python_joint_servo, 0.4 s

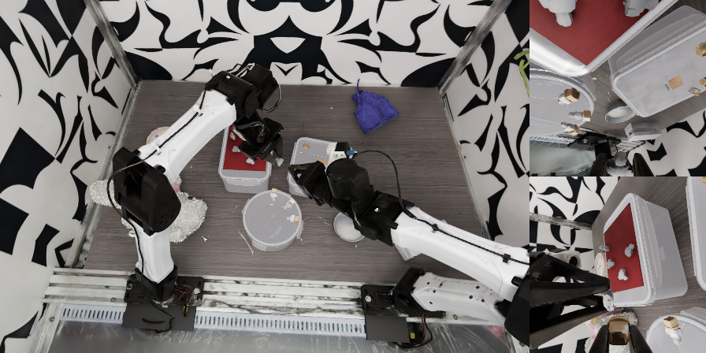R joints 49 69 42 1 5 77, 263 -20 202, 64 63 -44, -12 -49 -87, 12. L joints -32 111 109 -76 24 -81, 300 27 196, -10 -46 -88, 75 -62 23, 19. Camera -99 29 843, 47 3 -88, 5 -100 -1
right.servo_j([0.850, 1.203, 0.729, 0.013, 0.079, 1.341])
right.gripper.move(0.012)
left.servo_j([-0.554, 1.934, 1.902, -1.333, 0.425, -1.420])
left.gripper.move(0.019)

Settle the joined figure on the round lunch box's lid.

right.servo_j([0.845, 1.198, 0.732, 0.015, 0.072, 1.337])
right.gripper.move(0.000)
left.servo_j([-0.560, 1.956, 1.921, -1.333, 0.445, -1.427])
left.gripper.move(0.000)
